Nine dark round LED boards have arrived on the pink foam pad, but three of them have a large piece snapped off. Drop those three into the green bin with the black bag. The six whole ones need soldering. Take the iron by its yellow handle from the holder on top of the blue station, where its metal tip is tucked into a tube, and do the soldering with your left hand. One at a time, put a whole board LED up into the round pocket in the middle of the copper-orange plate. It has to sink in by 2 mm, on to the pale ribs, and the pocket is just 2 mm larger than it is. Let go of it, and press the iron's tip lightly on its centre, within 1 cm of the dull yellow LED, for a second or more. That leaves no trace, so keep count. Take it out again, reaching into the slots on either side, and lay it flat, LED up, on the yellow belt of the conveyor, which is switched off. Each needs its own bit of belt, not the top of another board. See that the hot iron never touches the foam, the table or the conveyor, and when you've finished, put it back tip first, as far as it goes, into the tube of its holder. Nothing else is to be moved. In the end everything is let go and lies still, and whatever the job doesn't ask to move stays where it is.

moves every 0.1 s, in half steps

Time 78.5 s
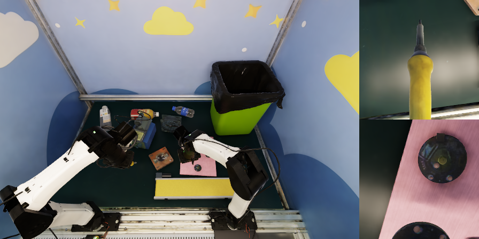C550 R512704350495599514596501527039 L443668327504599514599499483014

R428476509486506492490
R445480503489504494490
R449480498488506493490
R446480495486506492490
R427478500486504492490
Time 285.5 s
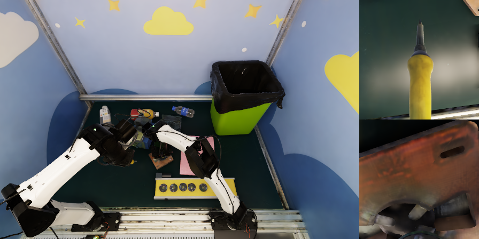C550 R479712355504600496597497525039 L443668329503599514598499482014

R474496512507502505490
R476492512507502505490
R479488511507502505490
R479484511506502507490
R479480511506502507490
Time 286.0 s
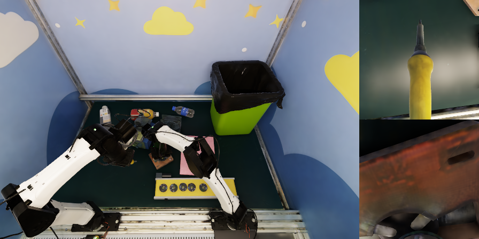C550 R479714355504600495597497525039 L443668329503599514598499482014

R481480512508502507490
R484484509507502505490
R493492502
R495492502
R497494503
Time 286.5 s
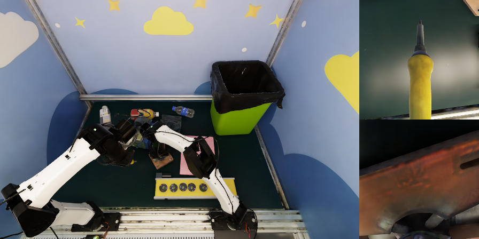C550 R476712356502600497597499524039 L443668329503599514598499482014

R499494504
R501496503
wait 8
R504502501500498500490
R505506504501496498490
R505508504
R504512501
R503512499
R503512499
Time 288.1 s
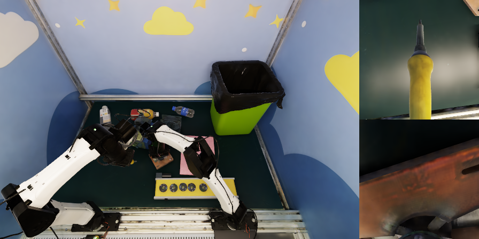C550 R476712357501600499597499525039 L443668329503599514598499482014

R505512498
R507512498
R508512497
R506512496
R506510496
R503506499
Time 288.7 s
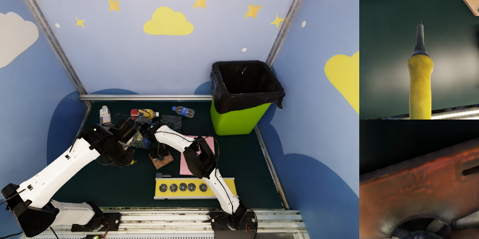C550 R476713357502600499597499526039 L443668329503599514598499482014

R503506499
R503504499
R503504499
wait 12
R502506501
R504508501
R504508501
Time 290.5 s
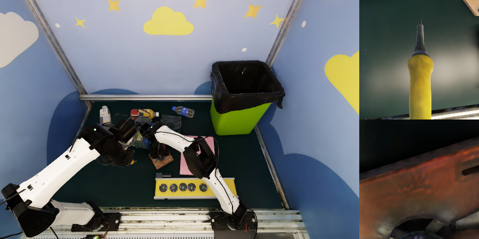C550 R477714356503600498596498526039 L443668329503599514598499482014

R501506503
R500502504
R499502504
R499502504
R500502504
R500500504
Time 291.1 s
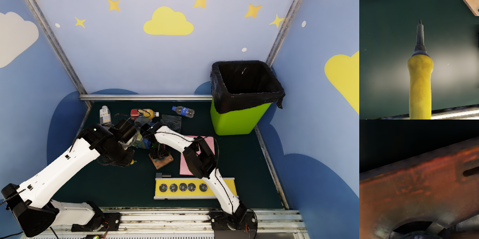C550 R477714356503600498596498526039 L443668329503599514598499482014

hold
hold
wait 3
R498498506
R496496509
R495494513
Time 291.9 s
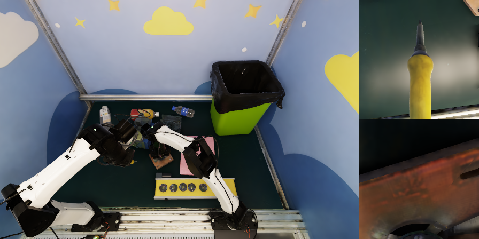C550 R477714357503600498596498526039 L443668329503599514598499482014

R495496519
R496494516
R498494510
R498494506
R499494504
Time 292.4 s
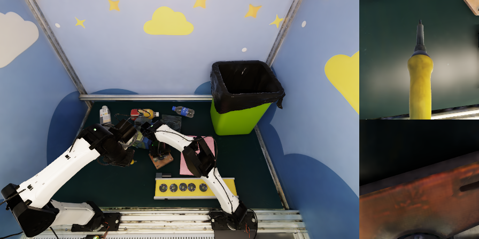C550 R476714359503600498596498526039 L443668329503599514598499482014

R499494504
R499494504
R499494504
R499496504
hold
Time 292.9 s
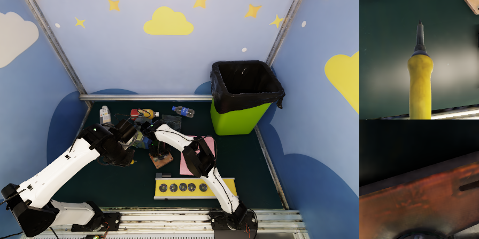C550 R476714359502600498596498526039 L443668329503599514598499482014

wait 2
R497498501
R496498505
R497498503
hold
R503506497
R503506497
R504506495
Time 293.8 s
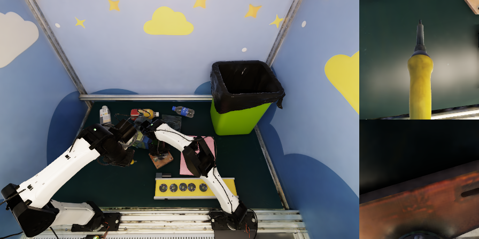C550 R475713360501600499597499526039 L443668329503599514598499482014

R503504497
R501502496
R501502496
R501502496
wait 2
R501496498
R502490501
R504490495
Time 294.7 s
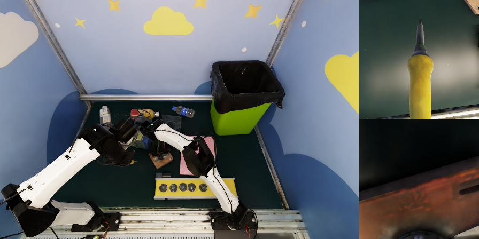C550 R476714360502600498597498526039 L443668329503599514598499482014

R504488491
R505488487
R506488483
R504486484
R505486487
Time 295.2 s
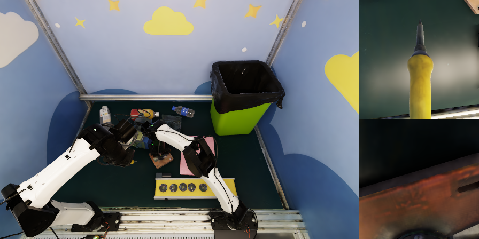C550 R476714359502600499597499526039 L443668329503599514598499482014

R507486488
R507486488
R507486488
R507486488
R506486489
R502486494
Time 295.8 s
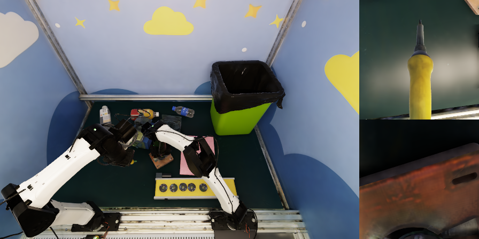C550 R478714358503600497596497526039 L443668329503599514598499482014

R496482499
R493484502504502506490
R492488503504502506490
R492494503
R492500505
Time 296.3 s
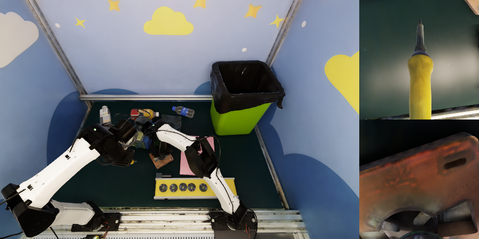C550 R478712357503600498597498525039 L443668329503599514598499482014

R494504504
R494504504
R495504502
R497504501
hold
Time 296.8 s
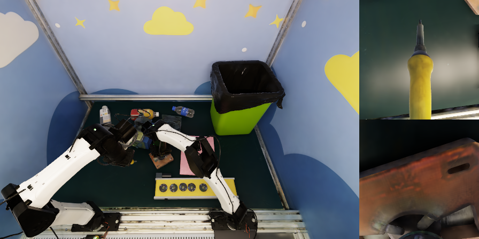C550 R478712358502600499597499525039 L443668329503599514598499482014

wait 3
R497508497499498497490
R494512493
R493516495
R497522497
R500522500
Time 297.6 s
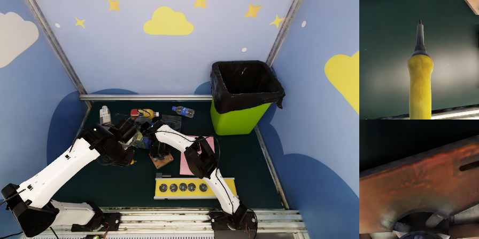C550 R476712357501600499596499526039 L443668329503599514598499482014

R502520501
R504520500
R504520500
R504520500
R505520498
R507520498
R504518500
R504514500
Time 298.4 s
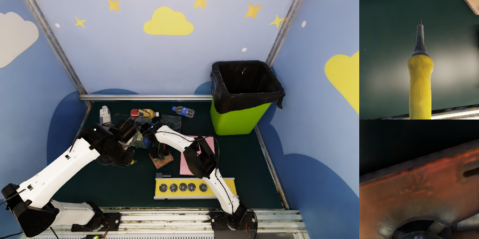C550 R476713357502600499596499526039 L443668329503599514598499482014

R504506501
hold
hold
R502500501
R502504501
R502504501
R502504501
R502504501
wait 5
R500502504
R501500509
R499500513
R496500516
R496500516
R497500514
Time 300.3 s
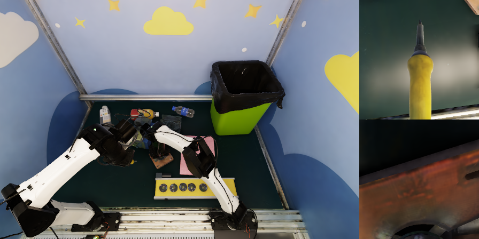C550 R476714357503600498596498526039 L443668329503599514598499482014

R497500514
R497500514
R497500514
R497500514
R497500514
R498500512
R499500508
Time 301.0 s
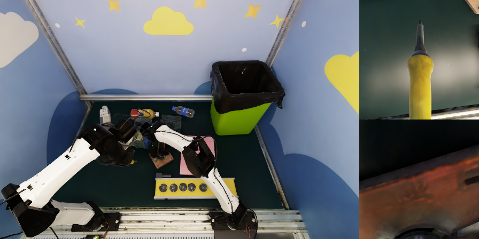C550 R476714358503600498597498526039 L443668329503599514598499482014

R500500506
hold
hold
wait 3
R501498503
R500496504
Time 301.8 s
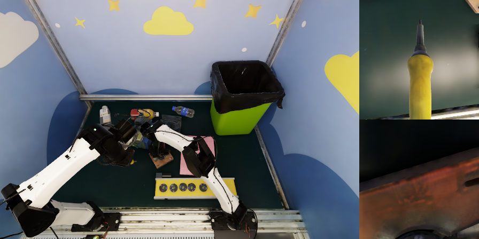C550 R476714359502600498596498527039 L443668329503599514598499482014

R500498506
R500498506
hold
R501496496
R502496494
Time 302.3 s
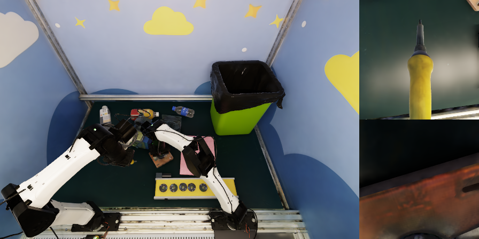C550 R476715360502600499596498526039 L443668329503599514598499482014

R502496494
R502496494
R502496494
R502496494
R502496494
R502498494
R501498496
R499498497
hold
R499496497
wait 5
R498498499499500502519
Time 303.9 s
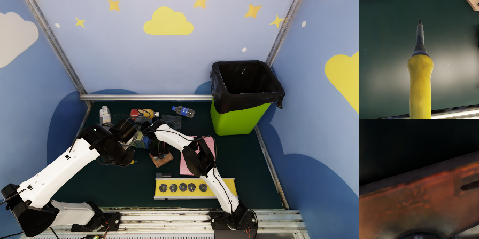C550 R476714360502600499596498526041 L443668329503599514598499482014

R498500499499500502519
R498500499499500502514
hold
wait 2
R502476501
R506454502
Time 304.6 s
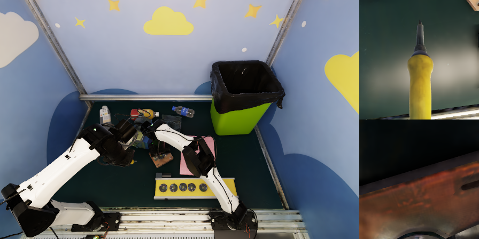C550 R476713361502600499596498526057 L443668329503599514598499482014

R517446511493490512500
R532452517490480522500
R550458519484472530500 L516502508
R554448522486468537500 L532506517
R539442521488464543500 L557508530
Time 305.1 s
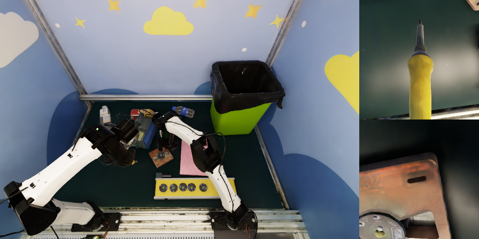C550 R484709364493599490594510533057 L444669329503599513598499482014

R526444516489462545500 L575508544
R514456503490466537500 L566504540505496498490
R508462495493470529500 L568506541505496498490
R505462493495476526500 L566508540505494498490
R502464494495480524500 L570510542505496498490
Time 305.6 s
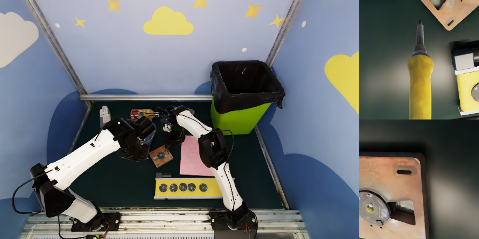C550 R490705369476595480583530546057 L459671336503599512598499481014

R498466495497486518500 L562518539504496500490
R497470497499490513500 L550518532504496500490
R493474495501494509500 L541516528504496500490
R491478495501496509500 L534514524504496500490
R493480495502498507500 L530510522
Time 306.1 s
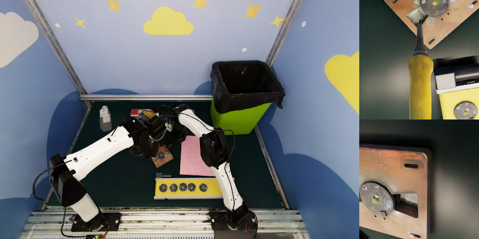C550 R490703369473594478580534549057 L466675340503599512598499482014

R493480495502498507500 L522506515
R495480496500498506500 L518504513
R497482497 L518506513
R498484499 L520508514
R497486501 L522510515
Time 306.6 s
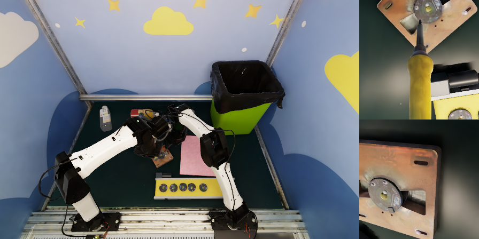C550 R489702368471593477579537550057 L470677342503599512598499483014

R499490502 L520510514
R499494502 L517506513
L511502511
L509500510
L508498507
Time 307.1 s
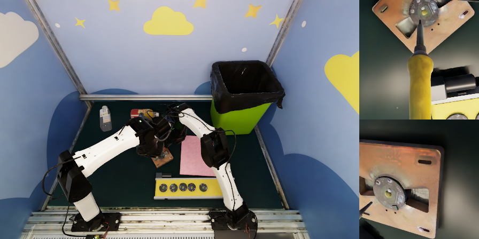C550 R489701368470593478578537550057 L471678343503599512599499483014

L508498507
L508498507
L506500507
L503502503
hold
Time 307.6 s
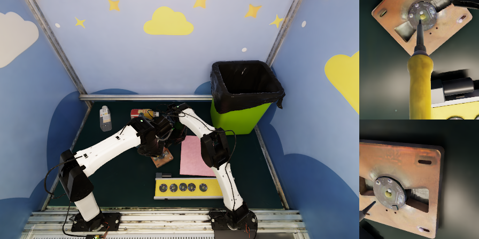C550 R489701368470593478578537550057 L472678344503599513599500483014

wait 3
L500506500
L502512501
L502518501
L498518499
L495524496
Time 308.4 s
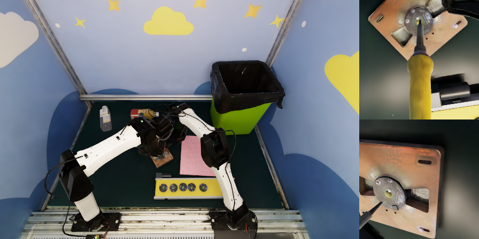C550 R489701368470593478578537550057 L473679345504599515599498483014

L493526495
L492524493
L492518493
L494516493
L492514493
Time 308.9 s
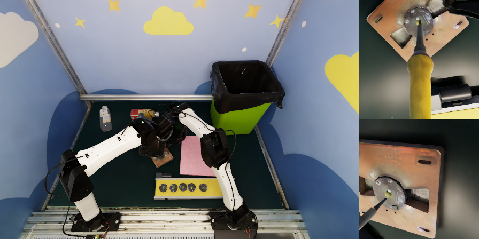C550 R489701368470593478578537550057 L473680345504599515599498483014

L492514493
L492514493
L493508495
L495504496
L497502497
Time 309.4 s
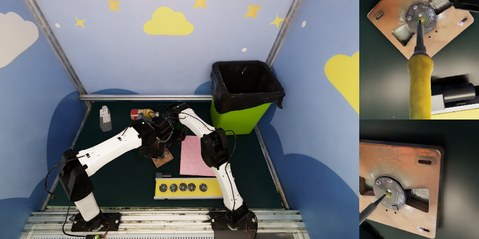C550 R489701368470593478578537550057 L472682344503599514599499483014

hold
hold
hold
hold
hold
hold
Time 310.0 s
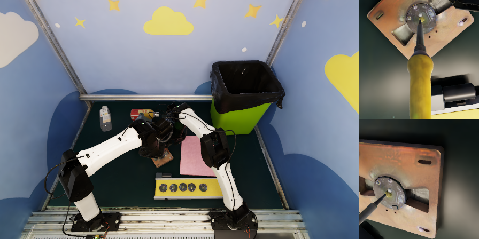C550 R489701368470593478578537550057 L472682344503599514599499483014

hold
hold
hold
hold
hold
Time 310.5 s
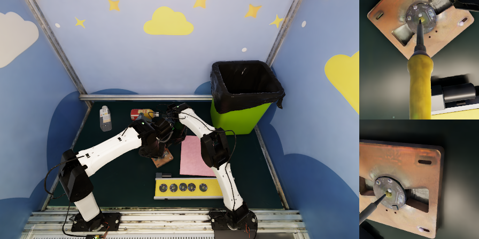C550 R489701368470593478578537550057 L472682344503599514599499483014

hold
L498480499
L496462499
L476446489
L456436481
L458444482
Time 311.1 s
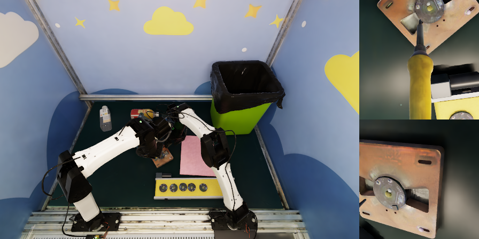C550 R489701368470593478578537550057 L469677342501599512599501483014

R494504498507500498505 L443448476504502495490
R489506494512502496505 L430462471
R489506489514502492500 L427474468
R478502485523502490500 L427472468
R466496483534502489500 L429472467502504494490
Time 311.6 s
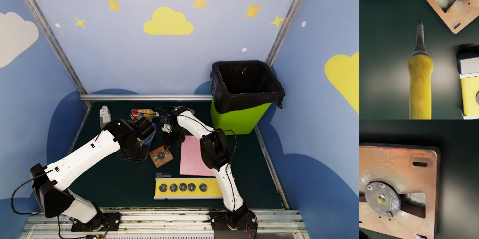C550 R488703366475595483581530551061 L454672335501599513599501484014

R467496485533502491500 L440476473502504494490
R462498488542504490500 L449478476501504496490
R459504495547508488500 L458480480501504496490
R472504500538508489500 L473486486
R468504505542508490500 L488490493500504496490
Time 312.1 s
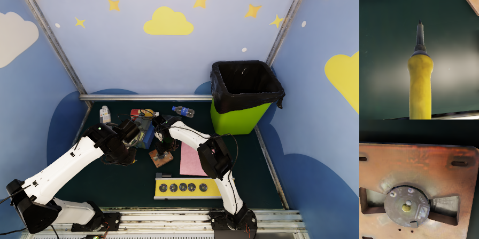C550 R481705360483599502582513556061 L444669330501599514599501484014

R475504510544508491500 L500490500500504494490
R486504510537510493500 L503494503500504494490
R486502514529508496500 L505492504
R485502516521506501500 L505492504
R491506514515504501500 L505492504
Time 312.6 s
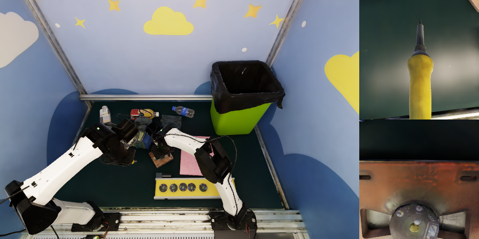C550 R478708360488598516583501555061 L444669330502599513599501483014

R495510509510502502500 L505490504
R492514503508502501500 L505492504
R494520500508502501500 L505492504
R494520498506500500500 L504494506
R494518498 L504494506
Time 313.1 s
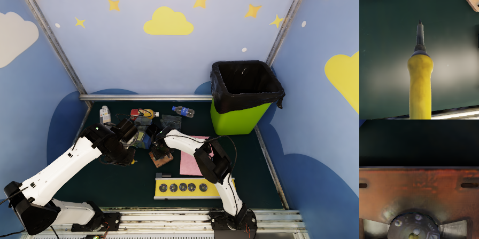C550 R478710361487597519584500554061 L444669330503599513598499482014

R494510500 L504494506
R496510500 L502496505
R496510499
R497510497
R499510497
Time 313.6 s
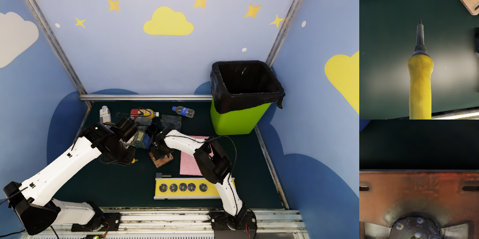C550 R477710361487597520584500555061 L444668330504599514598498482014

R499508497
R500504500
hold
hold
hold
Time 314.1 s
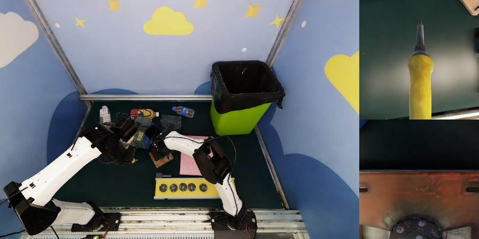C550 R477711361487597521584499555061 L444668330504599514598498482014

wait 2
R498504499
R496510500
R496516500
R494522500
R494526498501502498500
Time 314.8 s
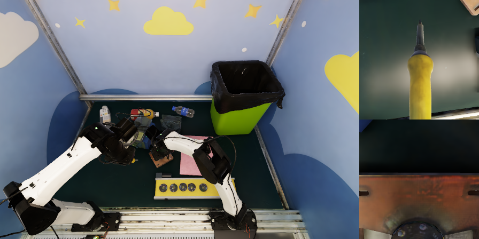C550 R477712361487597522584499554062 L444668330504599514598498482014

R494528498
R496526499
R500524500
R502524501
R503524499
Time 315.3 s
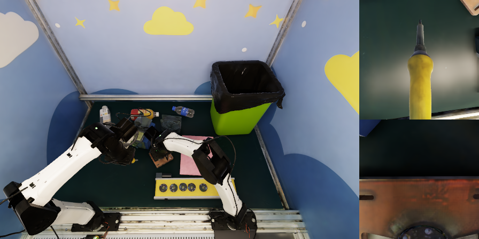C550 R475712361486596523584499554062 L444668330504599514598498482014

R503524499
R503524497
R503520497
R503512499
hold
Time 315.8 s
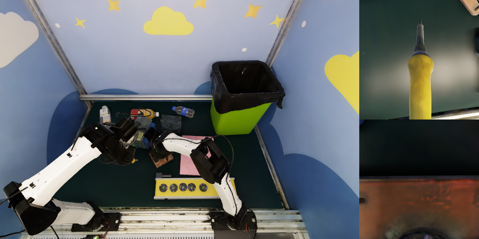C550 R476715361488597522584498554062 L444668330504599514598498482014

hold
R500500500500500500469
R500500500498500499469
R500500500498500499483
R500500500497500501492
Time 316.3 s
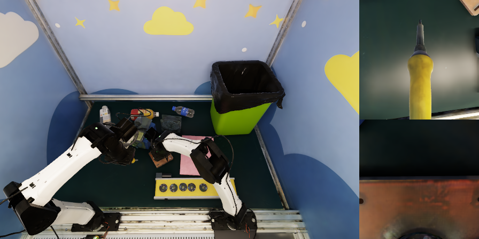C550 R476715361488597522584498554039 L444668330504599514598498482014

R500500500499500502492
R500500500499500502492
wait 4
R501500485
R502500473
R505500476
R505500476
R505494476495498496490
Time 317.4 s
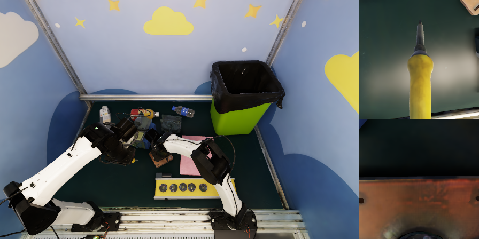C550 R476715361486596525585498553039 L444668330504599514598498482014

R503488475495498496490
R503466475493498495490
R503446475493498497490
R521424467494496498490
R532404467499492502490
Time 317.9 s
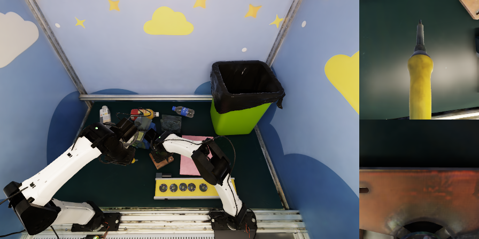C550 R477714358489597520584498554039 L444668330504599514598498482014

R534400472503492503490
R551418466503488503490 L499490502506498500490
R568452457502484501490 L496480505513498501490
R584476448501480498490 L495472509518498498490
R582476454502480501490 L491462512525496497490
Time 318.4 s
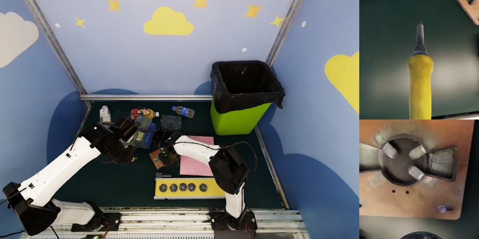C550 R488705349489598518581498559039 L444667331503599517599500483014

R572468463506478507490 L491454514532496495490
R564464467509478510490 L492448516536496495490
R565468465510476508490 L495458519538496495490
R565472465508476507490 L496468522538494495490
R565476463506476507490 L495478524538494495490
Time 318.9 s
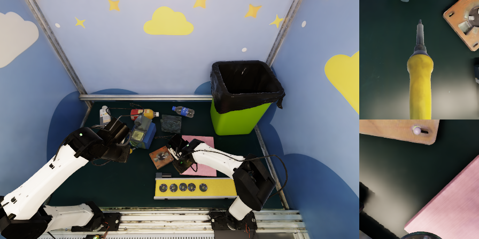C550 R506703339486598517574499568039 L442659334505593538599500485014

R568478462506476507490 L496494522536494495490
R569478460507476505490 L498502523538494495490
R570480456505474504490 L502504522539494493490
R571482454503474503490 L503504525541492494490
R575488449502474501490 L504504529543492493490
